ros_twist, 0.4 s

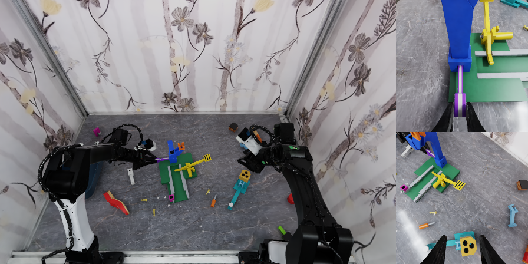R 314 -233 219, 45 54 -71, 77 -63 0, 38. L 411 142 51, 19 -78 -59, -97 -23 0, 13. Camera -128 -65 903, 64 0 -77, 0 -100 0

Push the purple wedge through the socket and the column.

right_twist: {linear: {x: 0.000, y: 0.000, z: 0.000}, angular: {x: 0.00, y: 0.00, z: 0.00}}
right_gripper: {position: 0.038}
left_twist: {linear: {x: 0.005, y: -0.025, z: 0.002}, angular: {x: 0.00, y: 0.00, z: 0.00}}
left_gripper: {position: 0.000}
